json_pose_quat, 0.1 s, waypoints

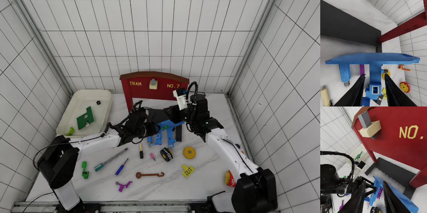R 378 -105 268, 62 68 -39, 59 -73 -35, 35. L 361 -40 124, 50 -58 -64, -10 -78 62, 43. Camera -120 -62 880, 64 0 -76, 0 -100 0
{"right": {"position": [0.378, -0.105, 0.268], "rotation": [0.317, -0.813, -0.185, -0.452], "gripper": 0.035}, "left": {"position": [0.361, -0.040, 0.124], "rotation": [0.332, 0.905, 0.041, 0.261], "gripper": 0.043}}

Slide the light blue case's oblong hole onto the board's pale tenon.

{"right": {"rotation": [0.318, -0.812, -0.186, -0.452], "gripper": 0.034}, "left": {"position": [0.364, -0.050, 0.116], "rotation": [0.332, 0.905, 0.040, 0.262]}}
